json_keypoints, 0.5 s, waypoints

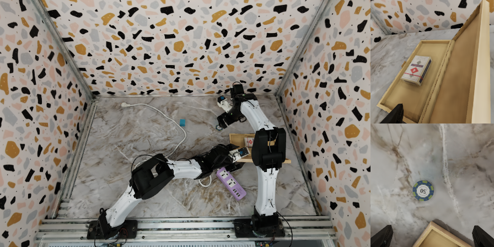R 492 -226 89, 25 13 -96, 52 -85 2, 95. L 299 -259 84, 40 -83 -38, -91 -32 -26, 72. Camera -122 -4 964, 57 0 -82, -1 -100 -1
{"right": {"points": [461.7, -241.6, 203.8, 461.8, -176.9, 87.7, 521.9, -274.4, 89.8]}, "left": {"points": [250.9, -159.1, 129.4, 257.8, -273.8, 72.0, 341.1, -244.3, 96.2]}}

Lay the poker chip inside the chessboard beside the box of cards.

{"right": {"points": [481.9, -220.3, 195.6, 468.3, -159.5, 78.1, 538.2, -250.2, 78.9]}, "left": {"points": [250.8, -159.1, 129.2, 257.8, -273.9, 71.9, 341.1, -244.3, 96.3]}}
